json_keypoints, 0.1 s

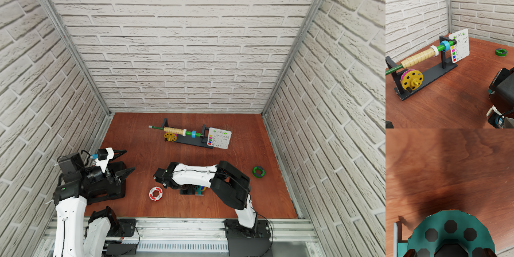R 188 -59 66, 30 -39 -87, 95 1 32, 56. L 204 213 277, 57 -81 -17, -82 -57 -2, 92. Camera -112 -58 881, 63 0 -78, 1 -100 0
{"right": {"points": [152.8, -13.1, 170.6, 152.4, -59.6, 53.7, 224.2, -59.2, 77.8]}, "left": {"points": [136.2, 309.5, 297.7, 158.1, 180.7, 275.7, 250.3, 245.1, 278.0]}}

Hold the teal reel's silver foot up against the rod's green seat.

{"right": {"points": [155.6, -16.1, 166.0, 154.1, -63.6, 49.4, 226.7, -62.8, 73.2]}, "left": {"points": [136.1, 309.5, 297.8, 157.8, 180.5, 275.8, 250.4, 245.2, 278.2]}}
